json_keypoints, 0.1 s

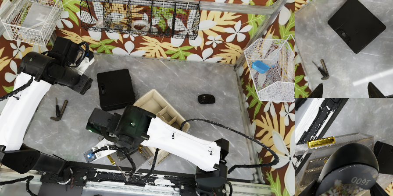R 96 54 268, 15 25 -96, 77 58 27, 70. L 306 230 305, 45 -2 -89, -39 -90 -18, 66. Camera -91 -46 887, 52 2 -86, 9 -100 3
{"right": {"points": [78.5, 24.6, 383.3, 61.2, 27.9, 256.3, 130.9, 80.2, 280.3]}, "left": {"points": [251.6, 232.1, 412.3, 289.2, 191.6, 297.5, 322.8, 268.8, 313.3]}}

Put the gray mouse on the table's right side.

{"right": {"points": [81.9, 17.8, 393.8, 83.0, 36.8, 272.7, 121.8, 65.2, 288.0]}, "left": {"points": [251.6, 232.1, 412.3, 289.1, 191.3, 297.4, 323.0, 269.2, 313.3]}}
